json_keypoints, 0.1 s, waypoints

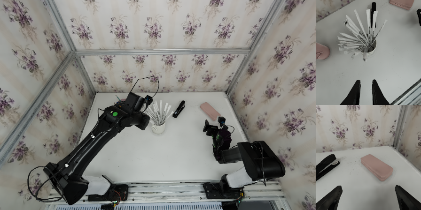R 364 -314 118, 98 -13 -17, -14 -99 -4, 84. L 281 107 282, 49 -34 -80, -58 -82 0, 18. Camera -126 51 877, 65 -1 -76, -2 -100 0
{"right": {"points": [247.1, -298.0, 138.3, 371.7, -262.6, 120.1, 356.9, -365.2, 115.6]}, "left": {"points": [222.2, 148.4, 378.4, 270.3, 91.7, 282.3, 292.1, 122.7, 282.4]}}

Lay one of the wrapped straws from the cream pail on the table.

{"left": {"points": [238.1, 123.8, 367.4, 291.8, 70.7, 272.3, 310.2, 102.9, 272.0]}}
